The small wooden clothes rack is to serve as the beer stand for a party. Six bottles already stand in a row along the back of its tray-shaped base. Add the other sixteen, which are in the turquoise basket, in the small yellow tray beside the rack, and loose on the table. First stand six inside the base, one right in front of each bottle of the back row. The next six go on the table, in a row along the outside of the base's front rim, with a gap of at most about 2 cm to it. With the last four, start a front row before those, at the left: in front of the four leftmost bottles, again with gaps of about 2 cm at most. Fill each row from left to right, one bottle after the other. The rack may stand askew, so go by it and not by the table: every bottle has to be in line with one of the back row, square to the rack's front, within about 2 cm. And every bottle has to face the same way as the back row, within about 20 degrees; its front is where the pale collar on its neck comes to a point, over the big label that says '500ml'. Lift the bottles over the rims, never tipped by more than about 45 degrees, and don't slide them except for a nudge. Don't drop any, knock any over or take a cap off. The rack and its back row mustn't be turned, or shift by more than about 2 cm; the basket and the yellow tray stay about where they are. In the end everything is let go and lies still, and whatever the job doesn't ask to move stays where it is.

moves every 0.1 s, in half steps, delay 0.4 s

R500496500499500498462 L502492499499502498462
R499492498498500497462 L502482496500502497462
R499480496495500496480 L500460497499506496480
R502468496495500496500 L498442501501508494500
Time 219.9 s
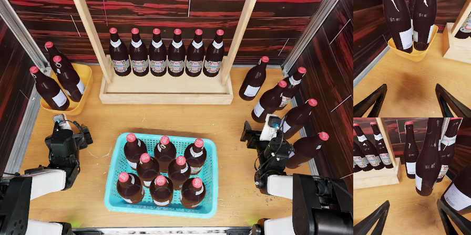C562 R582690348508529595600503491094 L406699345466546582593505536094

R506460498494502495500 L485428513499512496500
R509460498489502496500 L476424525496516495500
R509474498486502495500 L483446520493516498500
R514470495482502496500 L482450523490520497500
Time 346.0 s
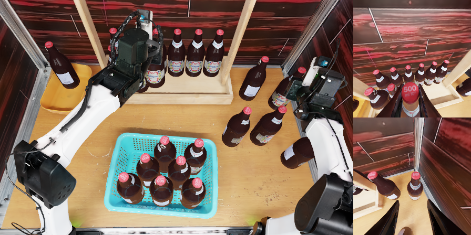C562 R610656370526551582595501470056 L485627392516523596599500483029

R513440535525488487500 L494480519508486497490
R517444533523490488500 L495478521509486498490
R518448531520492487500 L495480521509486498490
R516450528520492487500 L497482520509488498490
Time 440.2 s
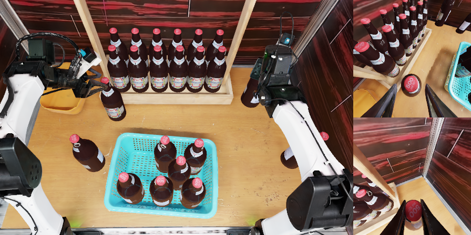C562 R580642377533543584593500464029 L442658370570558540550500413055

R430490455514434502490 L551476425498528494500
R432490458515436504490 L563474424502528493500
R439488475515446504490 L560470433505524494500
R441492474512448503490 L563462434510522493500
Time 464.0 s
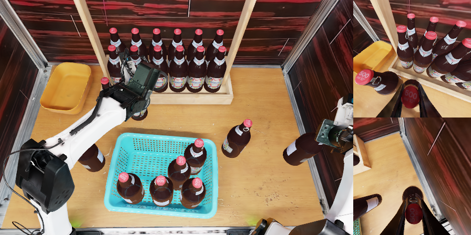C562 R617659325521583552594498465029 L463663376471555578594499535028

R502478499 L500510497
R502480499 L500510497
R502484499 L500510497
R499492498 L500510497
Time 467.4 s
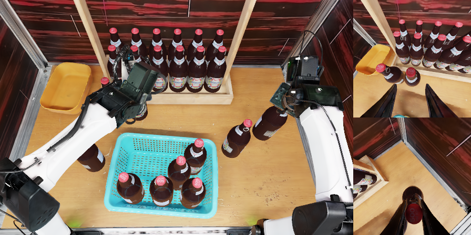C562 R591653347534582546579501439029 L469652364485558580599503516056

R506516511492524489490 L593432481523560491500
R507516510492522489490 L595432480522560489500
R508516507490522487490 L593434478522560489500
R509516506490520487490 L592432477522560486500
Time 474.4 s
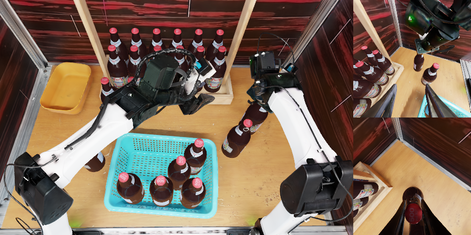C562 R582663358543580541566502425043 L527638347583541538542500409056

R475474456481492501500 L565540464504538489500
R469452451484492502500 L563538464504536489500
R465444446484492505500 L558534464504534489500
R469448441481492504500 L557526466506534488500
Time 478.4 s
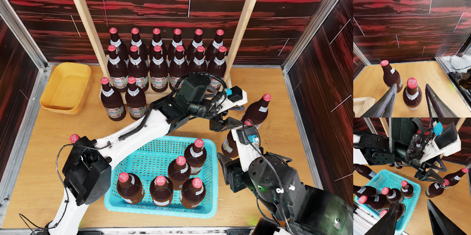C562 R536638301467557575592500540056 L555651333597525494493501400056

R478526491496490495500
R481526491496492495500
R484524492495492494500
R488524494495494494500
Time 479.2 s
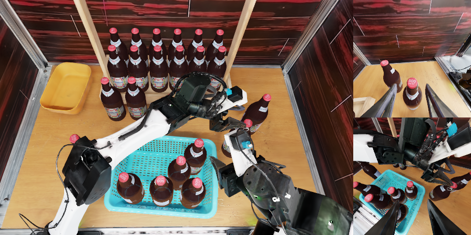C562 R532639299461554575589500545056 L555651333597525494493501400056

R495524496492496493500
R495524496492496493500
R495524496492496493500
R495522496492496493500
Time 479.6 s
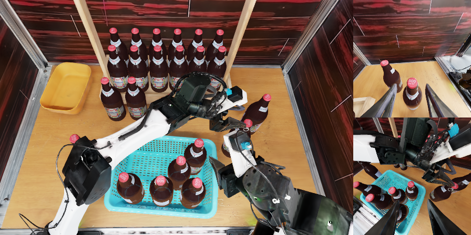C562 R531639299461553575589501546056 L555651333597525494493501400056

R495516496495496494500
R499510496
R502506496
R503504498
hold
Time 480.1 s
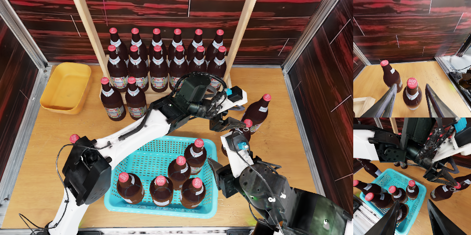C562 R530641299460555574588500547056 L555651333597525494493501400056

hold
hold
R503496500
hold
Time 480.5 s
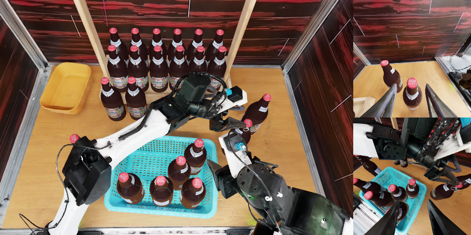C562 R530642299461557573588500548056 L555651333597525494493501400056

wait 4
L506508498
L514516495
L522528496
L531538495
L536546495
L537548500
L534538502
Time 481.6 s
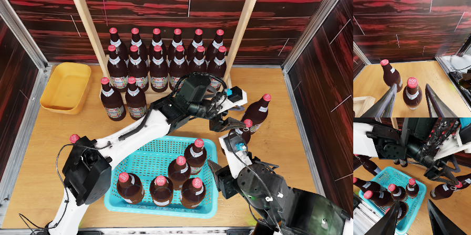C562 R531642298461557572588499548056 L555652333597525494494501400056

L531526502
L527510503502500493492
L524496502504500492492
L520488503504500492482
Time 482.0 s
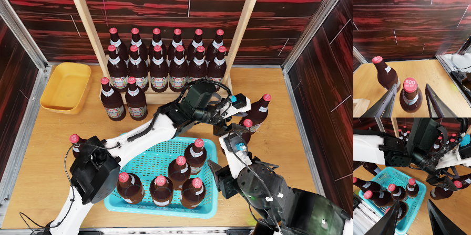C562 R531642298461557572588499548056 L559658332596527494493500400056

L515482504504500492486
L512480503504500492492
L512482503504502492500
L511482502504502492500
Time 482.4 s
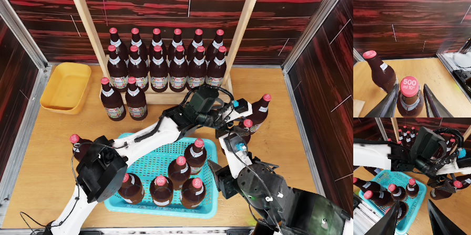C562 R531642298461557572588499548056 L562665331596528493494499400049

L510486500504502495500
L506492498500502497486
L505498496500502500486
L502500499500500500492
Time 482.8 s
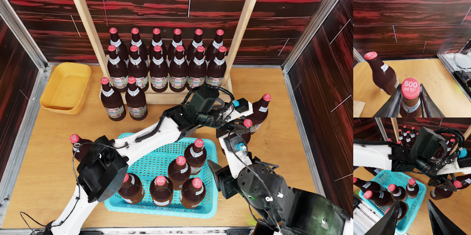C562 R531642298461557572588499548056 L563664332596527494494500400035

L500500500500500500492
L500500500500500500492
L502468499506502491472
L504434499513502483490
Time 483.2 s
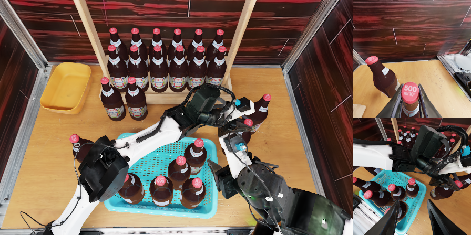C562 R531642298461557573588499548056 L564663332597525494494501400029

L504434499513502483490
L504436499513502483490
L504436499513502483490
L504436499513502483490
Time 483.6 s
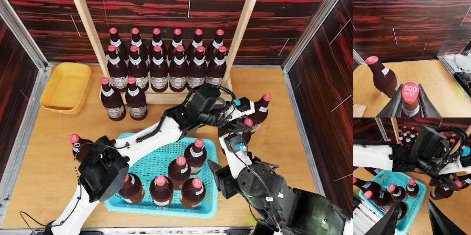C562 R531642298461557573588499548056 L564663332597525494494501400029

L504436499513502483490
L504436499513502483490
L504438499513502483490
L504438499513502483490
L504438499513502483490
L504440499513502483490
L504440499514502485490
L503442500514502485490
L501442504512494489490
L498448507507484492490
L491440512502474496490
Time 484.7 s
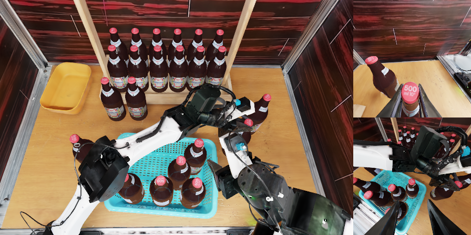C562 R531642298461557573588499548056 L564662332597525494494500400029

L485428516500468497490
L477432517500470500490
L471440514500474503490
L468448511500480503490
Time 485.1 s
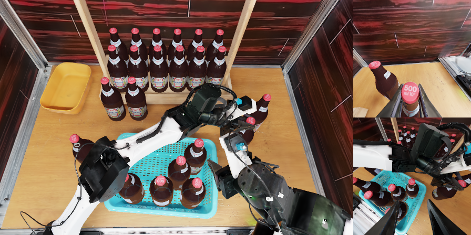C562 R531642298461557573588499548056 L565660332597522496495503400029

L472460506500486503490
L474468502500490503490
L476472498500492503490
L476470498501492502490
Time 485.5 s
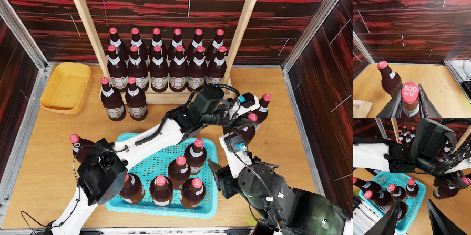C562 R531642298461557573588499548056 L566657335597523507507501400029

L476468498501494502490
L480466497
L486464498
L493472500504498495490
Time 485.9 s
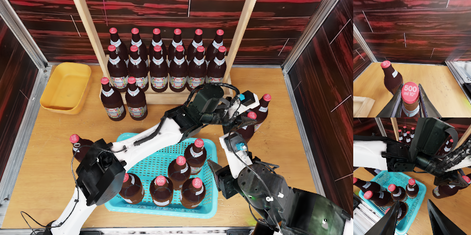C562 R531642298461557573588499548056 L565656335597524509509501400029

L497488500
L501504502
L504514505
L504514505
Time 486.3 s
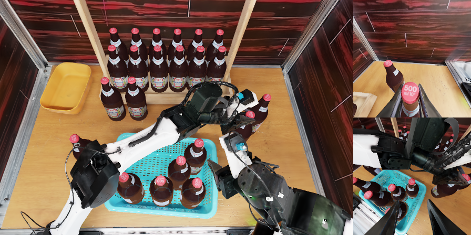C562 R531642298461557573588499548056 L563653335596525511512501401029

L505510504
L505510504
L503504508500496500490
L500498513500492500490
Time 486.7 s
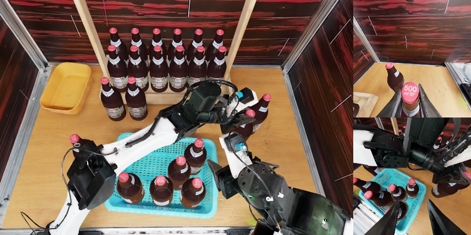C562 R531642298461557573588499548056 L562651334596524512512501401029

L492490523502484499490
L487482532502476499490
L476474545502466496490
L465462553504458495490
L448450558504450492490
L435434563507446490490
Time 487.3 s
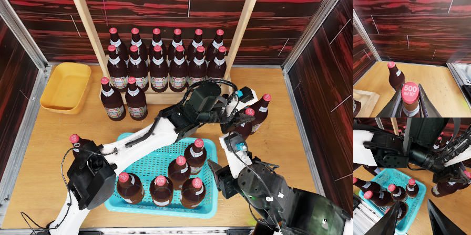C562 R531642298461557573588499548056 L562651336595525516516501401029

L421422561510442487490
L414418561514438485490
L405424560514436485490
L404434558512436486490
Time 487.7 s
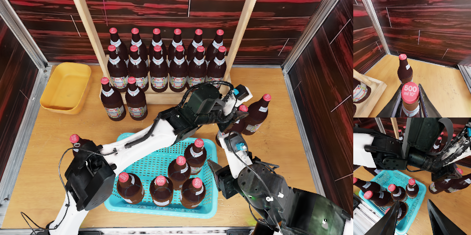C562 R531642298461557573588499548056 L558655342590530532534499406029

L400444556510436487490
L399452555509436488490
L395456553508434491490
L392456552508432491490
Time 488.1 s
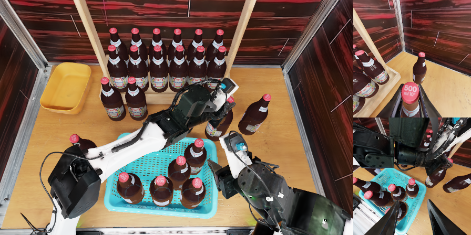C562 R531642298461557573588499548056 L546652349578529555557501418029

L390456549510434493490
L387458546508434494490
L389464542506436495490
L391470538506438498490
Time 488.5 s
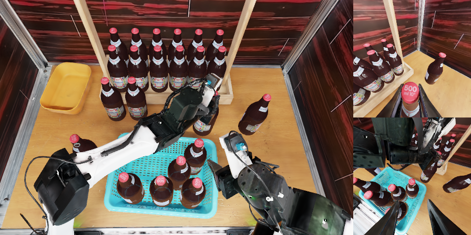C562 R531642298461557573588499548056 L535651354563529572575501434029

L392480532503440500490
L394490528501442504490
R496504505500498500500 L398496523499444506490
R494510512500494500500 L399496522499446508490
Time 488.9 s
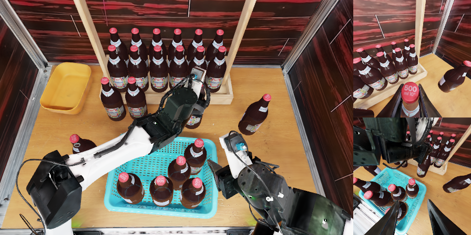C562 R531642298461557573588499548056 L522649361542527587590501456029

R487518520500488500500 L404494518499448508490
R479526525498482501500 L410490517500450507490
R472532526497476500500 L417484516502454506490
R465532523498470501500 L423478514502458506490
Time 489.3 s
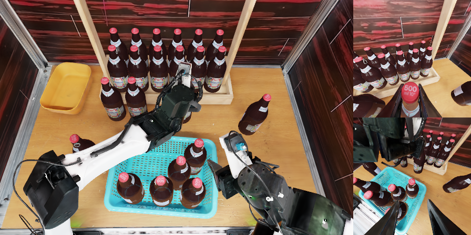C562 R531642298461557573588499548056 L511647365522525594597501477029

R461530521500470500500 L432472516502460503490
R460528520500470500500 L436470515502464503490
R465520513500476500500 L448476511504470505490
R471518511501478502500 L453486510502472506490
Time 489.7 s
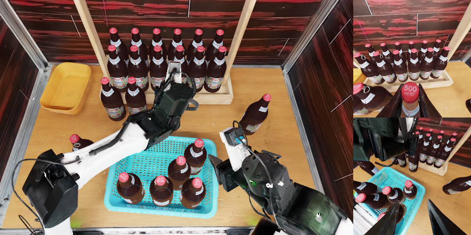C562 R531645303460557571587499550056 L501649368504527596600502495029

R474518509501480502500 L456492508500474507490
R477518509501484502500 L459492508500474507490
R478520511498484501500 L457488509500474507490
R478520511498484501500 L458488511499474506490
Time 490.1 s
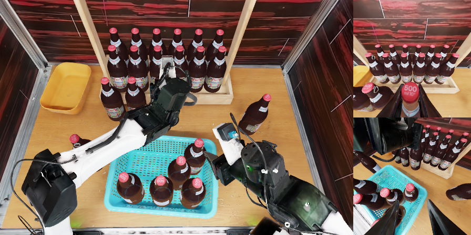C562 R529648307455558568583498556056 L496646370497526597600499503029

R481522511498486501500 L460490510499476506490
R480520507498486501500 L463496510500476507490
R482516503500488500500 L466502508499478508490
R486512501501490502500 L469506505498480511490
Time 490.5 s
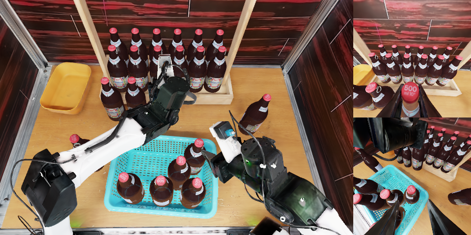C562 R527648308451558565579498561056 L494645370494525597600498507029

R488512501501492502500 L472506506498482511490
R490514500498494501500 L472506506498482511490
R490514500 L472506506498482511490
R493510500 L474506505497482510490
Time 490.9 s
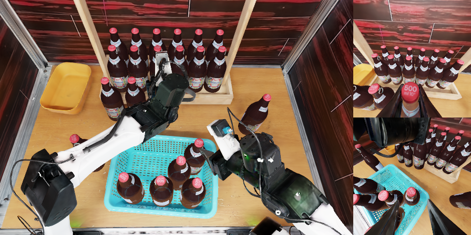C562 R526650310449558563577498564056 L493643371492525597599495510029

R496508501 L479510505497486510490
L485516503496490508490
L493522500496494508490
L497520500496498505490
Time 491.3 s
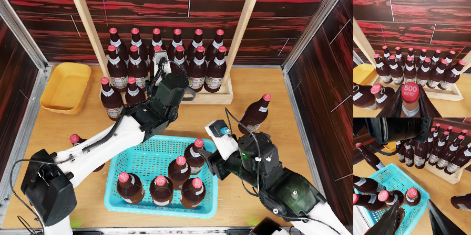C562 R525651310448559562576498565056 L492642371490524596599496511029

L502512499
L503504498
hold
hold
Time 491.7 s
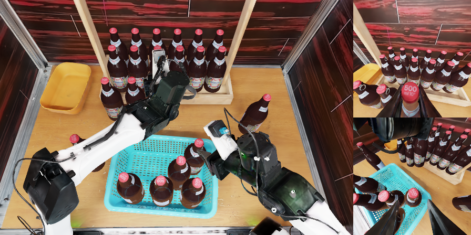C562 R525652310447559561575499566056 L489642372483524596598499518029

L495510504
L489518508
L484536512
L481550514
L485554513
L492550513
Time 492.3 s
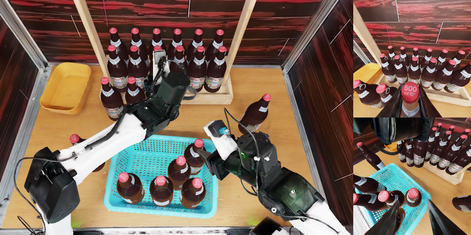C562 R525652310447559561575499566056 L489643372482525595598500518029

L501542512500506497490
L505540514502508496490
L507542512500508497490
L507542510502506499490
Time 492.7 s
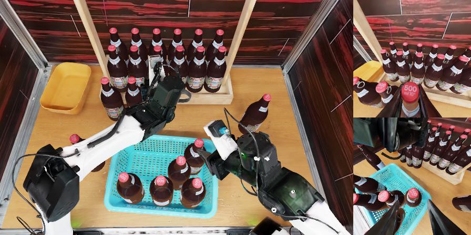C562 R525652310447559561575499566056 L484651374480526594598501521029

L506536508500506500490
L506532505500506500490
L505526504500506500490
L505524504500506500490
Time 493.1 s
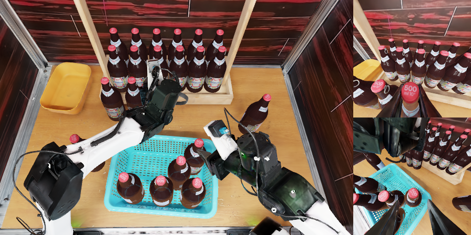C562 R525652310447559561575499566056 L484656375480525595598500521029

L506526505500506500490
L505530504498506501490
L505532504498506501490
L505530504498506501490
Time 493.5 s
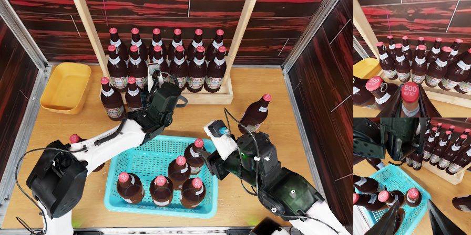C562 R525652310447559561575499566056 L484659375480525595598500521029

L505524504498506501490
L505518504498506501490
L505514504500506500490
L504514502500506500490
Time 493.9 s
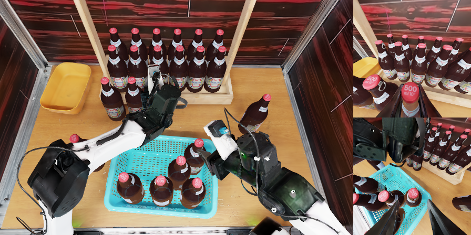C562 R525652310447559561575499566056 L484661375480525595598499521029

L504514502498506501490
L504514502
L504510502
L503510500
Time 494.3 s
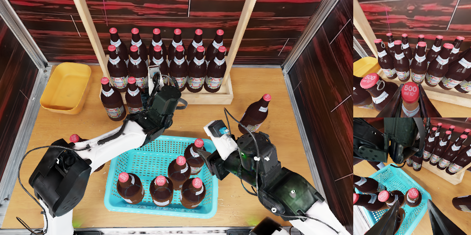C562 R525652310447559561575499566056 L484662375480525595598500521029

L502510499
L502510499
L500510500
R495504504495516496500 L500510500
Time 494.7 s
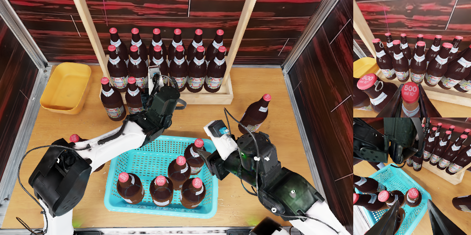C562 R525652310447559561575499566056 L484663376482525595598499519029

R492510506491532494500 L500508500
R488516511490540493500 L502508499
R491514522492546496500 L500508500
R501510532497542500500 L500508500
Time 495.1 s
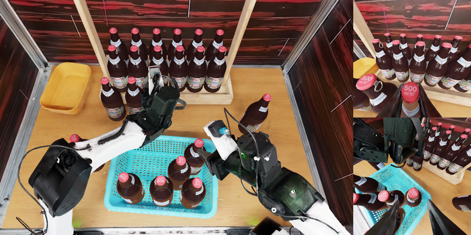C562 R525652310447559561575499566056 L484663376482525595598499518029

R502506533502534503500 L502508499
R499500533505524506500 L500508500
R491502532508514507500 L500508500
R486506528506508505500 L500508500
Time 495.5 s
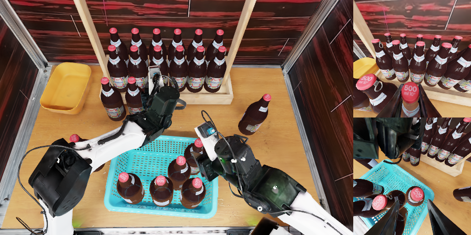C562 R521659310460567562583498555056 L484663376483525595598499518029

R487508527506506505500 L500508500
R488502521506504505493 L500508500
R491496519506504505493 L500508500
R493492515505504506481 L500508500
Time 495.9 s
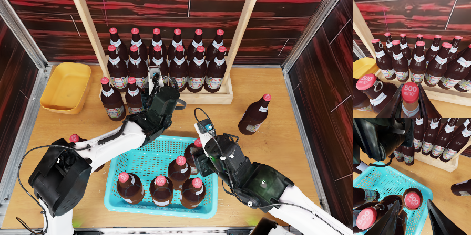C562 R522662314467568566588498547056 L484663376483525595598499518029

R494490512505504506485 L500508500
R494490509504502505492 L500508500
R494492509504502505500 L502508499
R496492508504502505500 L500508500
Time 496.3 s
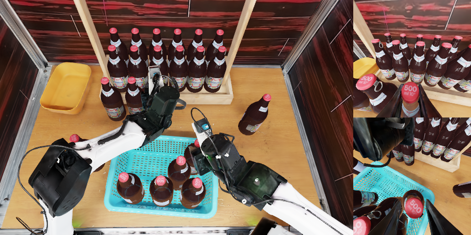C562 R520664315467568566589498546050 L484663376483525595598499518029

R495492506 L502506499
R496494505502502503486 L500506500
R498498501501502502486 L500506500
R500500500502500499492 L502506499
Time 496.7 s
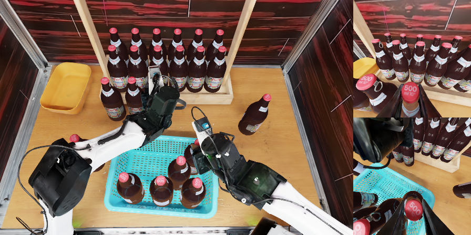C562 R520664316467567567589498545036 L484663376483525595598499518029

R498500501502500499493 L500506500
R501500502502500499493 L500506500
R501500502502500499493 L499506498
R494478509508502507472 L499506498
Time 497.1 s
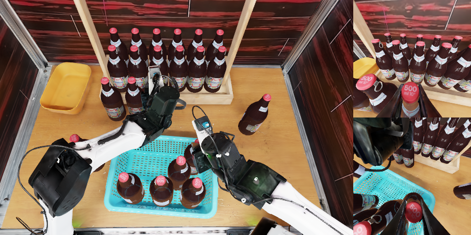C562 R520663317467566568589499545029 L484663376483525595598499518029

R489458516514502512490 L499506498
R489458516514502512490 L499506498
R491460514514502512490 L499506498
R491460514514502512490 L499506498
R491460514514502512490 L500506500
R491460514514502512490 L500506500
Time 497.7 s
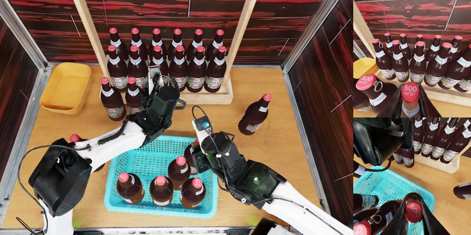C562 R520663317467566568589499545029 L484663376483525595598499518029

R491460514514502512490 L499506498
R491460514513502510490 L500506500
R491460514513502510490 L502506499
R491462514513502510490 L502506499
R491462514513502510490 L500506500
R491462514513502510490 L500506500
R491464514513502510490 L500506497
R496452511508504507490 L500506497
R500442507505506504490 L502506499
R506408508505504504490 L502504499
R513380510 L500504500
R516378508503498500490 L499506498
R517392503498492497490 L500504497
R515436494493490490490 L500504497
R512474486488486487490 L499504498
R507502480486488488490 L502504499
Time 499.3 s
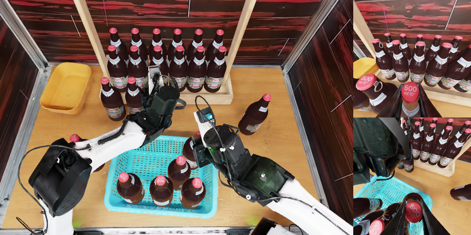C562 R519654318466563570590501543029 L484663376482525595598499518029

R503514478484488489490 L502504499
R499512478487488492490 L499504498
R496504481489488496490 L499504498
R495496484493490498490 L499504498
